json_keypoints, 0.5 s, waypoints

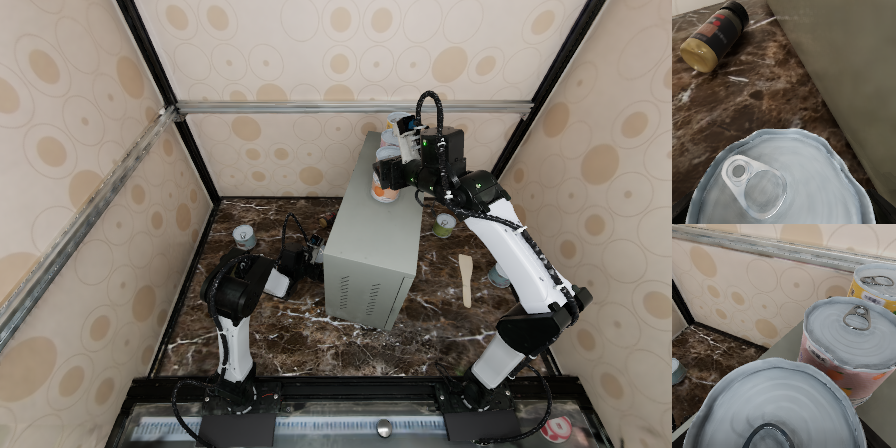R 427 -75 450, 85 36 -38, 39 -92 1, 74. L 419 112 38, 70 -48 -52, -56 -83 0, 92. Camera -127 69 872, 65 -2 -76, -1 -100 1
{"right": {"points": [324.7, -118.7, 495.4, 408.3, -32.0, 449.5, 445.5, -118.6, 450.4]}, "left": {"points": [334.7, 170.1, 100.4, 387.6, 65.6, 38.5, 450.8, 158.1, 38.0]}}

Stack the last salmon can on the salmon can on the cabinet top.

{"right": {"points": [324.1, -119.1, 495.9, 410.5, -38.5, 450.5, 442.3, -112.7, 451.0]}, "left": {"points": [335.7, 169.7, 102.1, 390.8, 66.7, 41.0, 451.6, 157.2, 40.6]}}
